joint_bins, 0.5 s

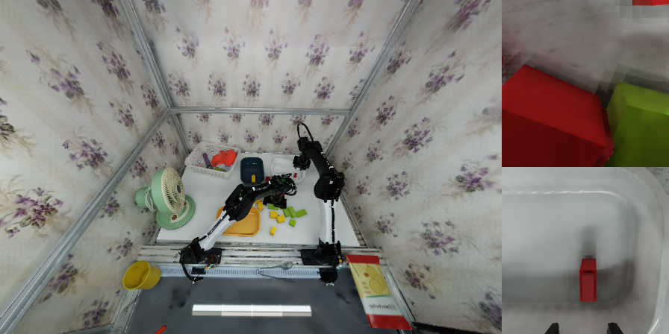R joints 5 138 135 -77 4 25, 503 -263 111, 21 -3 -98, -34 -94 -4, 26. L joints -56 141 121 -70 2 -43, 271 -86 13, -1 0 -100, -20 -98 1, 81. Camera -148 66 854, 66 -1 -75, 1 -100 2

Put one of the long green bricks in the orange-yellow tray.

128 128 128 128 128 128 78 128 118 143 109 127 128 60
